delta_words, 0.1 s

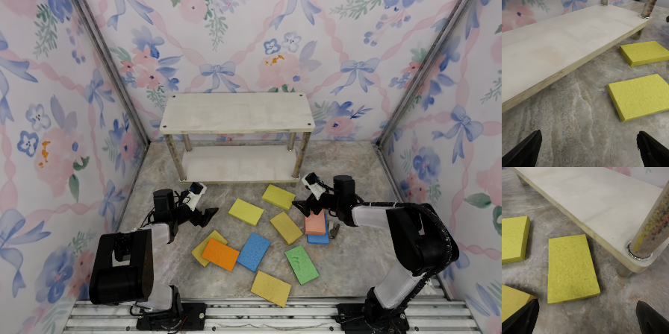R 203 801 510, -66 51 55, 64 0 77, 92. L -162 789 468, 60 45 67, 75 -1 -66, 92. Camera 872, 0 78 63, 100 0 0

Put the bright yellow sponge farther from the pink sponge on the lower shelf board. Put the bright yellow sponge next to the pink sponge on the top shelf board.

R left 39 down 3 near 1 tipnear 2 ccw 13 L right 44 down 11 near 21 tipnear 6 cw 23 tipleft 2
